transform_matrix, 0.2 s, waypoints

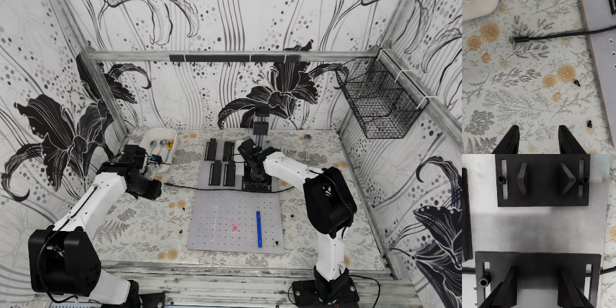R 395 -141 84, 34 -6 -94, -14 -99 1, 52. L 334 249 146, 32 -12 -94, -38 -93 -1, 38. Camera -128 -11 869, 65 -3 -76, -7 -100 -2
right matrix: 0.928 -0.144 0.344 0.395 -0.131 -0.989 -0.062 -0.141 0.350 0.013 -0.937 0.084; gripper: 0.052
left matrix: 0.870 -0.375 0.319 0.334 -0.355 -0.927 -0.121 0.249 0.341 -0.008 -0.940 0.146; gripper: 0.038

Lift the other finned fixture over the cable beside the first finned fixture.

right matrix: 0.935 -0.095 0.341 0.424 -0.089 -0.995 -0.034 -0.148 0.343 0.002 -0.939 0.084; gripper: 0.047
left matrix: 0.871 -0.374 0.319 0.334 -0.354 -0.927 -0.121 0.249 0.341 -0.008 -0.940 0.145
